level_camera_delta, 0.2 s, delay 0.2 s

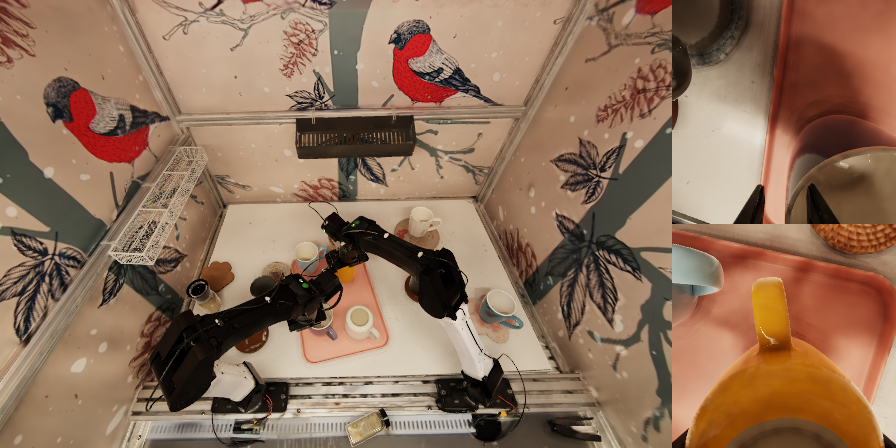R 13 793 494, -10 97 21, 92 1 40, 82. L -106 791 301, -12 98 15, 94 7 35, 26. Camera 873, -1 76 65, 100 2 0

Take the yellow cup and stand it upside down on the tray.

R504509498499500499458 L503506503502500498503
